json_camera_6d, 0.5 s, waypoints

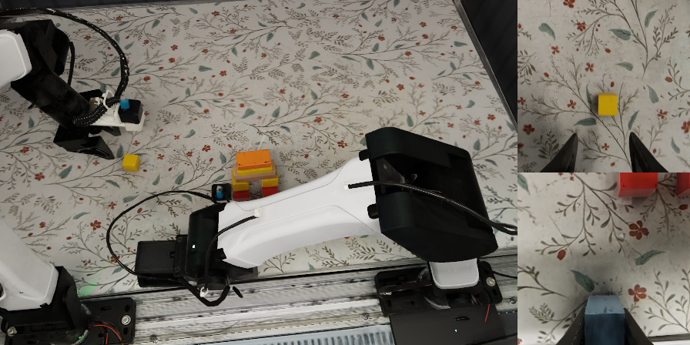R -53 144 698, 0 14 99, 100 -6 1, 29. L -274 -55 741, 34 47 82, -8 88 -47, 49. Camera 708, 0 -47 -88
{"right": {"position": [-0.053, 0.144, 0.698], "rotation": [-0.056, -0.989, 0.138, 0.998, -0.055, 0.007], "gripper": 0.029}, "left": {"position": [-0.274, -0.055, 0.741], "rotation": [0.938, -0.092, -0.333, -0.080, 0.880, -0.469], "gripper": 0.049}}

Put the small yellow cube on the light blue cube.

{"right": {"position": [-0.055, 0.125, 0.663], "rotation": [-0.046, -0.988, 0.147, 0.999, -0.046, 0.007], "gripper": 0.023}, "left": {"position": [-0.274, -0.055, 0.741], "rotation": [0.940, -0.089, -0.329, -0.083, 0.877, -0.473], "gripper": 0.049}}
